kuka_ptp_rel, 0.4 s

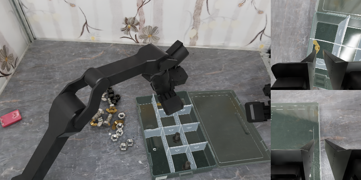R joints -24 93 55 -31 -24 -31, 345 -380 65, 47 24 -85, 23 -96 -14, 22. L joints -44 136 122 -58 0 21, 387 -65 69, 23 -22 -95, -89 -44 -11, 15. Camera -120 2 701, 64 5 -76, 8 -100 0

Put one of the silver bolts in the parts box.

R: GRIP(22.7)
L: PTP_REL {A1 0.13, A2 0.32, A3 4.24, A4 -3.89, A5 0.04, A6 0.13}
L: GRIP(15.6)
